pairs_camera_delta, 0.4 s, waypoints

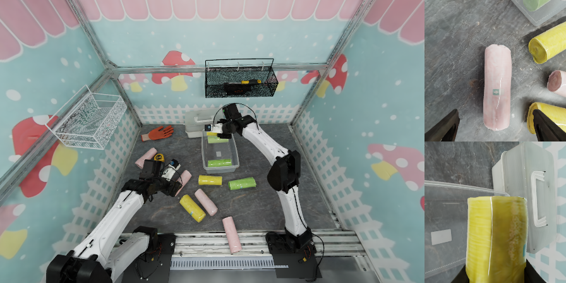R 33 -57 840, -44 9 89, -2 -100 9, 40. L -193 201 731, 28 19 94, 85 40 -34, 82. Camera 797, 0 -62 -78

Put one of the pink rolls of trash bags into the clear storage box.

R: position x=-3 y=-5 z=+21 rotation rx=+1.7 ry=-1.6 rz=-3.9 grip=-40 | L: position x=+0 y=+0 z=+0 rotation rx=+0.0 ry=-0.1 rz=+0.1 grip=+1
